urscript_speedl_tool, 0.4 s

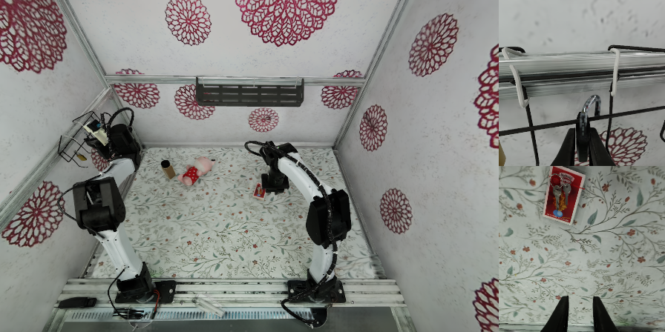R 101 718 468, -2 100 6, 100 2 2, 23. L -624 575 605, -98 0 20, 20 1 98, 12. Camera 878, 1 76 65, 100 -1 0

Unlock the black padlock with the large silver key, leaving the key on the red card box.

speedl(in_tool([0.000, 0.000, 0.000, 0.00, 0.00, 0.00]), a=5) # right
rq_move(196) # right
speedl(in_tool([0.000, 0.013, -0.028, -0.01, 0.01, -0.01]), a=5) # left
rq_move(255) # left
